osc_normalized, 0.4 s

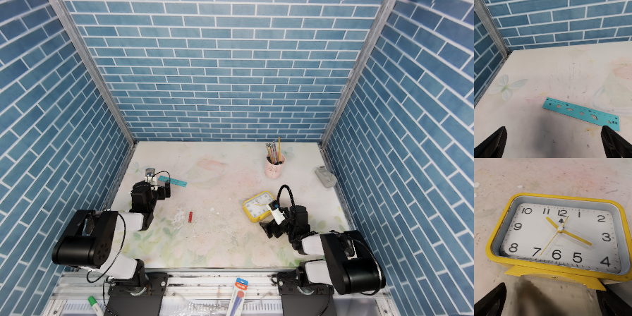R 253 -203 27, 61 51 -60, 63 -78 -2, 91. L 389 315 112, 92 12 -36, 7 -99 -12, 92. Camera -135 -42 899, 65 -1 -76, -1 -100 1

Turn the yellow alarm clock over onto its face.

[0.031, 0.014, -0.003, -0.005, -0.004, -0.061, -1.00, 0.000, 0.000, 0.000, 0.000, 0.000, 0.000, -1.00]
